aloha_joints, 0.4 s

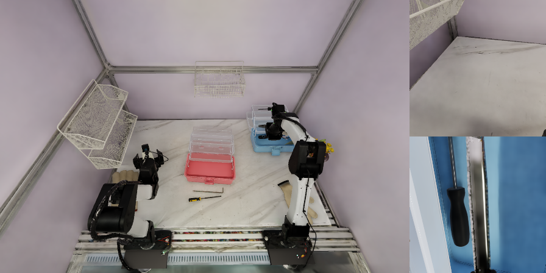R joints -3 129 114 -56 3 87, 519 -331 95, 32 -6 -95, -95 -1 -32, 9. L joints -2 86 19 52 -22 2, 376 354 130, 90 35 -25, 33 -94 -11, 92. Camera -110 63 877, 63 -1 -78, -1 -100 1
[-0.034, 1.505, 0.331, 0.901, -0.392, 0.031, 1.00, -0.051, 2.258, 1.994, -0.972, 0.046, 1.514, 0.09]

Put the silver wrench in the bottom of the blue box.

[-0.034, 1.505, 0.331, 0.901, -0.392, 0.031, 1.00, -0.034, 2.297, 1.887, -0.805, 0.068, 1.533, 0.03]
